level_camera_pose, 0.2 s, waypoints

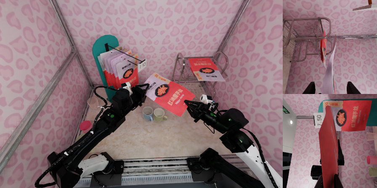R 219 464 346, -77 -10 63, -8 99 7, 12. L 29 457 441, 63 3 78, 4 -100 0, 43. Camera 870, 0 75 66, 100 0 0
R555616337423490563492599507012 L507614360563503578504400500043

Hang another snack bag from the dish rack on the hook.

R555616337423490563492599507006 L508614362563502578501400502044
